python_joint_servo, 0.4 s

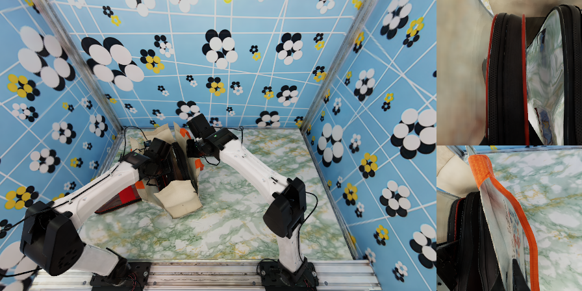R joints 42 115 116 -52 -1 31, 395 50 229, 46 43 -78, 27 -90 -34, 6. L joints -24 90 71 -46 -23 -43, 362 210 144, 50 19 -84, 38 -92 2, 24. Camera -46 -52 798, 64 0 -77, 0 -100 0
right.servo_j([0.740, 2.007, 2.027, -0.904, -0.014, 0.546])
right.gripper.move(0.006)
left.servo_j([-0.423, 1.572, 1.237, -0.804, -0.397, -0.743])
left.gripper.move(0.024)

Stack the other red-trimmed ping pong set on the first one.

right.servo_j([0.746, 2.013, 2.036, -0.920, 0.004, 0.555])
right.gripper.move(0.000)
left.servo_j([-0.428, 1.572, 1.333, -0.927, -0.406, -0.738])
left.gripper.move(0.000)
